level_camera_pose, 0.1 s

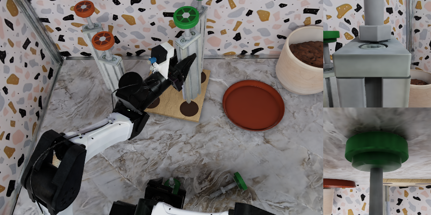R -35 778 202, 24 66 71, -95 1 31, 56. L 28 533 487, 74 -26 62, 64 3 -77, 31. Camera 853, -7 85 52, 100 8 0
R491695301524566571405501531056 L507633372574474562564503423031

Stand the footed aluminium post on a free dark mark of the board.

R491695300524566571405501531055 L505625371572468562566504425000
